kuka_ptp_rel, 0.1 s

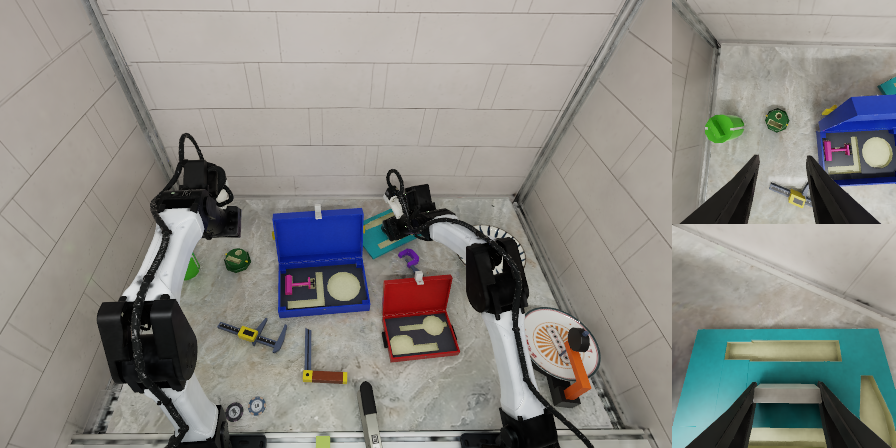R joints 14 143 113 -20 -9 -11, 604 -123 31, 58 32 -75, 49 -87 0, 60. L joints 4 99 94 -53 1 2, 440 322 220, 53 1 -85, 2 -100 0, 49. Camera -122 66 886, 65 -1 -76, -1 -100 1

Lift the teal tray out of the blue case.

R: PTP_REL {A1 -0.02, A2 0.13, A3 -0.37, A4 0.53, A5 -0.13, A6 0.16}
R: GRIP(48.6)
L: GRIP(50.1)
